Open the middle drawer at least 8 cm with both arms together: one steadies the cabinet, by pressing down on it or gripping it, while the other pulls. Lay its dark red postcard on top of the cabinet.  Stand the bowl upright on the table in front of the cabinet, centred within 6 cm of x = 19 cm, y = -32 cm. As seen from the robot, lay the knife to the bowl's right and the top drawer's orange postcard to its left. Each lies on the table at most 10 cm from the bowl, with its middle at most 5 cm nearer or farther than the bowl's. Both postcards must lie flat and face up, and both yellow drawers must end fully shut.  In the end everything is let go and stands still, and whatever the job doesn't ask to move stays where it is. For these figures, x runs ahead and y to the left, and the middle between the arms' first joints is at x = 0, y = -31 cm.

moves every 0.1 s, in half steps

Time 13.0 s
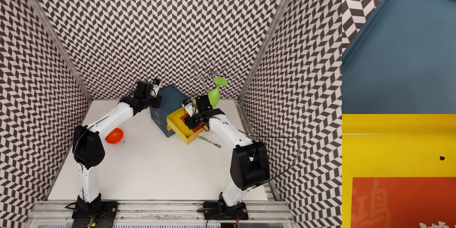C550 R522674385466579551579494561056 L482657414540557572588500452005

R534480509505508484500 L412816342386500563500
R538468506506508478500 L412816342386500563500
R542450508510510476500 L412816342386502563500
R543432514515508474500 L412816342386502563500
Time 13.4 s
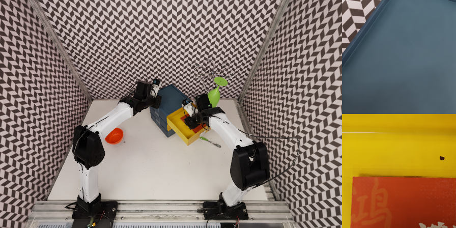C550 R523673384470582549578492562056 L482657414540557572588500452005

R550422522518508473500 L412816342386502563500
R555416528521508473500 L412816342386502563500
R559416534520508477494 L412816342386500563500
R559420537518508481494 L412816342386502563500
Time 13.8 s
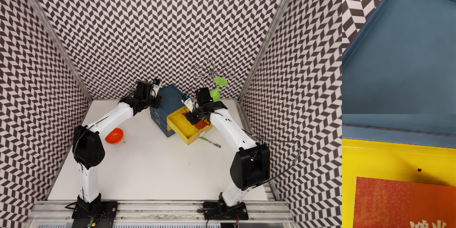C550 R524664385473581552575484564054 L482657414540557572588500452005

R564434542516510489491 L412816342386502563500
R564452545511510493494 L412816342386502563500
R539484525504504498486 L412816342386500563500
R514498508502500501489 L412816342386500563500
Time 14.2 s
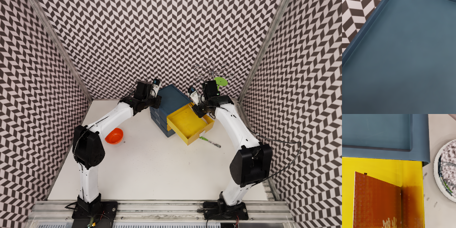C550 R533656392479579558577476560038 L482657414540557572588500452005

R501498498502498501460 L412816342386500563500
R502498497501500503465 L412816342386500563500
R502480497501500503486 L412816342386502563500
R504466493 L412816342386502563500
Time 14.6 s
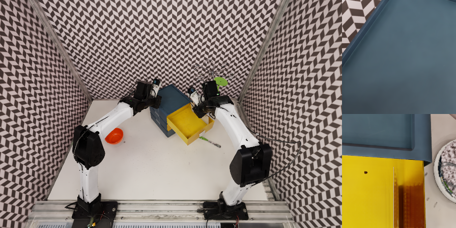C550 R533657391479579558576476560001 L482657414540557572588500452005

R502452497 L412816342386500563500
R501440505505502503500 L412816342386502563500
R501456505505502503500 L412816342386502563500
R503476502 L412816342386502563500
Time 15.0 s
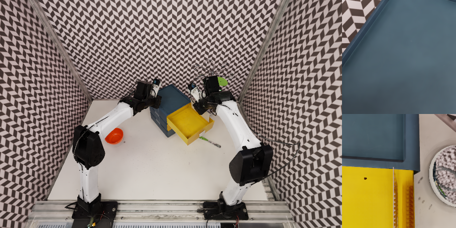C550 R532650392479578559576476560001 L482657414540557572588500452005

R504490500 L412814342386500563500
R503488502 L412816342386500563500
R502486504 L412816342386502563500
R501486505 L412816342386502563500
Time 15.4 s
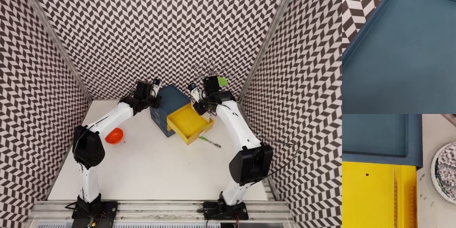C550 R532651391479579558576476560001 L482657414540557572588500452005

R501486505 L412816342386500563500
R502488504 L412816342386500563500
R502494504 L412816342386502563500
R503498502 L412816342386502563500
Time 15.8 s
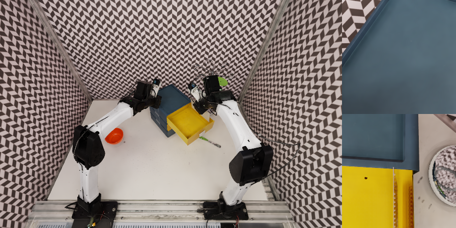C550 R532649392478578559576476560001 L482657414540557572588500452005

L412816342386500563500
L412816342386502563500
L412816342386502563500
L412816342386500563500
L412816342386502563500
L412816342386502563500
R497482489502494497500 L412816342386502563500
R495466476502486492500 L412816342386500563500
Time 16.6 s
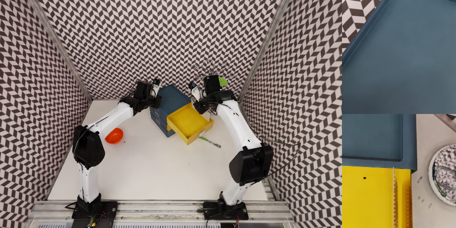C550 R533649391478578559576476560001 L482657414540557572588500452005

R482428459511476485500 L412816342386500563500
R470402445520466482500 L412816342386500563500
R444402425530460481500 L412816342386500563500
R422410412541454482500 L412816342386502563500
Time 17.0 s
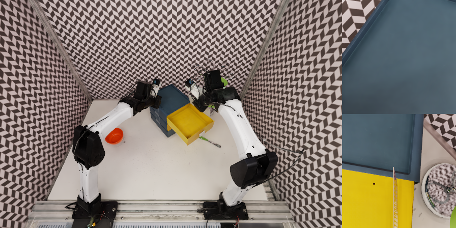C550 R527636386474573563566466567001 L482657414540557572588500452005

R397440395544452484500 L412816342386502563500
R385470395548452486500 L412816342386502563500
R376488399549452484500 L412816342386502563500
R375488406552452486500 L412816342386502563500
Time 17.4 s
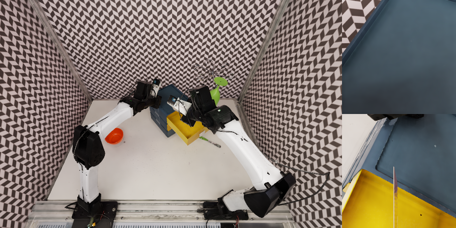C550 R510633368460564565545452575001 L482657414540557572588500452005

R377480409554454490500 L412814342386500563500
R378476408557456494500 L412816342386500563500
R380482409555460497500 L412816342386502563500
R380492409554462499500 L412816342386502563500
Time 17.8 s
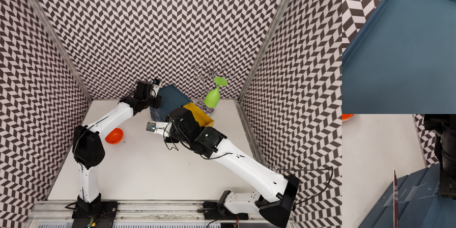C550 R485635347441551562517432572001 L482657414540557572588500452005

R388522418548470501500 L412816342386502563500
R396544425542478504500 L412816342386502563500
R410572440532488505500 L412816342386500563500
R419590452525496505500 L412816342386500563500
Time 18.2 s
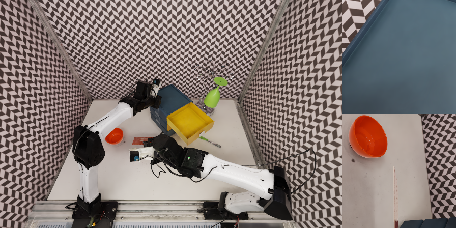C550 R468648332432545558503423563001 L482657414540557572588500452005

R427610462519502507500 L412816342386502563500
R433618463517504507500 L412816342386502563500
R436618463514504508500 L412816342386502563500
R437616461513504510500 L412816342386502563500
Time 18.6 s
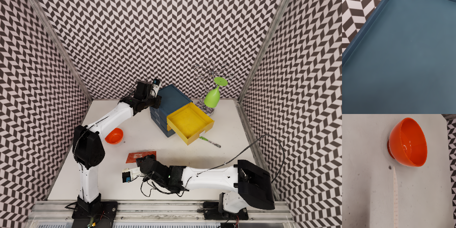C550 R458674325433546558496420560001 L482657414540557572588500452005

R441616470509506508500 L412816342386502563500
R445620479506508506500 L412816342386502563500
R458602496502512504500 L412816342386502563500
R466584506502514504500 L412816342386500563500
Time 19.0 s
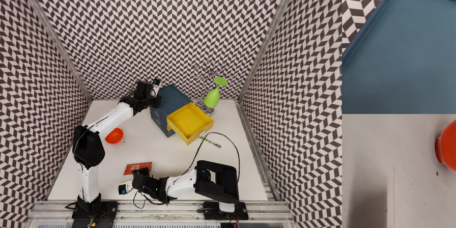C550 R451699321437551558491420560001 L482657414540557572588500452005

R476546509503510506500 L412814342386502563500
R480522507504508509500 L412816342386502563500
R488504500504504509500 L412816342386502563500
R496502500503504506500 L412816342386502563500
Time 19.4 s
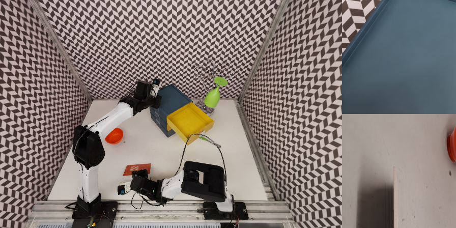C550 R448704322437549560494420560001 L482657414540557572588500452005

L412816342386500563500
R499498497 L412816342386502563500
R499504497503502502540 L412816342386502563500
R499510497503502502540 L412816342386502563500
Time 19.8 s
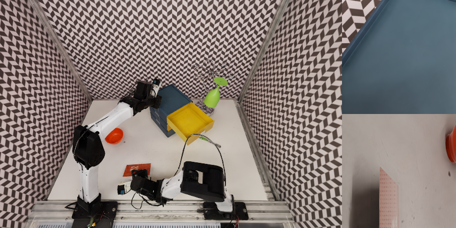C550 R448704322437549560495420560027 L482657414540557572588500452005

R502514497502502501535 L412816342386502563500
R502516497502502501511 L412816342386502563500
R505510496502502501506 L412814342386502563500
R505506496 L412816342386502563500
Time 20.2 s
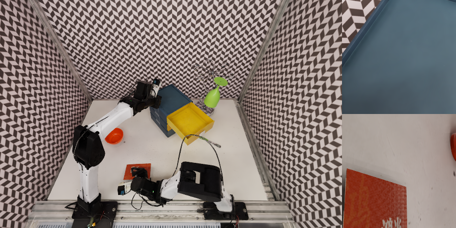C550 R448706322437549560495420560049 L482657414540557572588500452005

R505504496 L412816342386502563500
R505502496 L412816342386500563500
R505504496 L412816342386502563500
R505504496 L412816342386502563500
R506504497 L412816342386502563500
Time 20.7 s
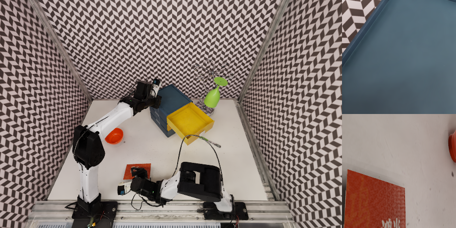C550 R447706322437548561496420559049 L482657414540557572588500452005

R506506497 L412816342386502563500
R505506499 L412816342386502563500
R503504499 L412816342386500563500
L412816342386502563500
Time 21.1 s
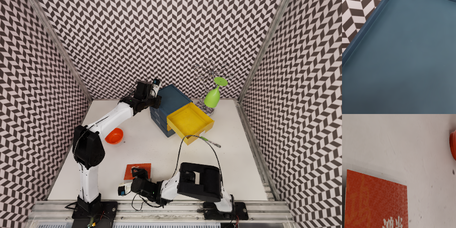C550 R448706322437548562496419559049 L482657414540557572588500452005

L412816342386502563500
L412816342386500563500
R506508478486502496500 L412816342386500563500
R511514458473502495500 L412816342386502563500
R515508446465502496500 L412816342386502563500
R515488446463502499500 L412816342386502563500
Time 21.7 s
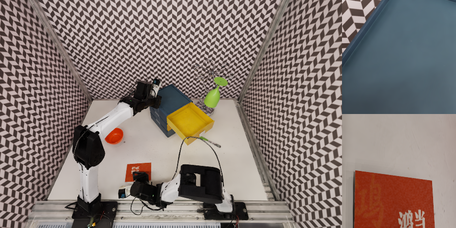C550 R449709318439553559496424565049 L482657414540557572588500452005

R541466466468506502500 L412816342386502563500
R565454485473510503500 L412814342386502563500
R606440502472518504500 L412816342386502563500
R631432510470522503500 L412816342386502563500
